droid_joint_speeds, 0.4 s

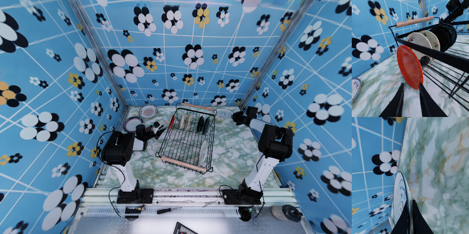R joints -17 120 81 -3 -21 63, 546 -407 86, 76 14 -63, -59 -27 -76, 6. L joints -2 111 38 58 47 22, 418 168 101, 63 -76 -19, -78 -61 -16, 29. Camera -47 67 798, 64 1 -77, 1 -100 0

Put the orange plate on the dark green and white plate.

[-0.01, 0.02, -0.03, 0.05, -0.01, -0.01, 1.00, 0.00, 0.03, 0.02, 0.03, 0.01, -0.02, 0.68]
